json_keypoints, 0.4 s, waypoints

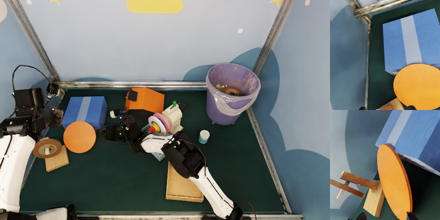R 380 245 108, 27 94 -22, 48 -33 -81, 36. L 344 383 298, 73 25 -63, 0 -93 -37, 39. Camera -133 -43 882, 64 -2 -76, 0 -100 2
{"right": {"points": [347.5, 132.6, 135.0, 366.3, 254.4, 131.0, 393.6, 235.7, 85.4]}, "left": {"points": [255.8, 353.3, 373.7, 343.9, 356.1, 287.1, 343.7, 410.7, 308.5]}}

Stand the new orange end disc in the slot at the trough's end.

{"right": {"points": [353.9, 147.8, 113.1, 375.7, 269.0, 116.9, 405.1, 252.3, 72.7]}, "left": {"points": [261.2, 378.5, 398.0, 340.4, 366.3, 304.0, 335.3, 424.0, 310.3]}}
